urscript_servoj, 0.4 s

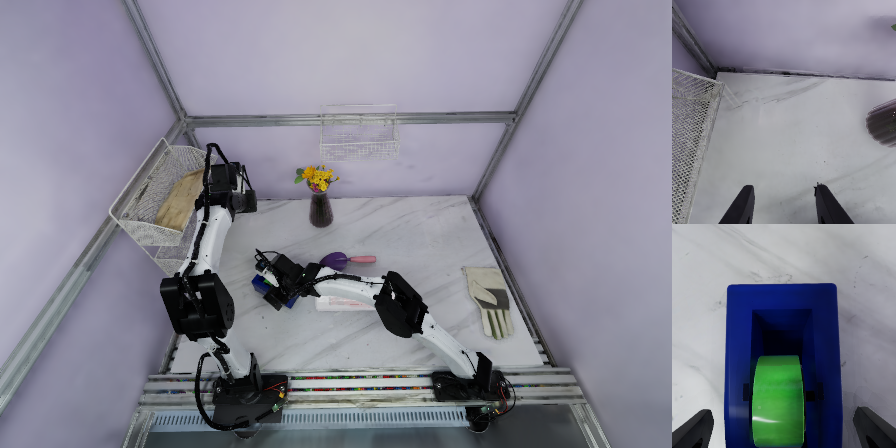R joints 63 145 123 -29 1 1, 292 263 41, 30 55 -78, 88 -47 1, 92. L joints 5 101 98 -41 0 1, 488 350 260, 72 6 -69, 8 -100 -1, 40. Camera -146 61 888, 65 0 -76, -2 -100 -1
servoj([1.0993, 2.5236, 2.1386, -0.5026, 0.0157, 0.0115]) # right
rq_move(3) # right
servoj([0.0951, 1.7573, 1.7125, -0.7233, -0.0056, 0.0205]) # left
rq_move(146) # left

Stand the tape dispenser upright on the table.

servoj([1.0802, 2.1776, 1.8807, -0.5636, -0.0084, -0.0038]) # right
rq_move(1) # right
rq_move(147) # left
